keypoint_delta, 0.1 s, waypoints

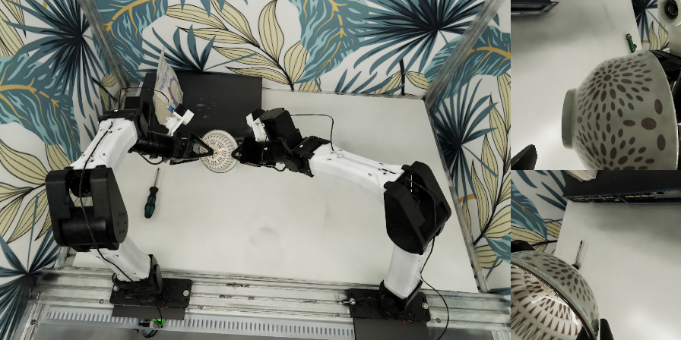R -39 704 472, -74 59 32, 67 70 26, 5. L -130 684 458, 85 51 12, 52 -78 -35, 92. Camera 869, 2 86 52, 100 -2 0

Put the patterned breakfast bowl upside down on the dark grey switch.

R500499500503505502497498499 L526513506502491508498498513
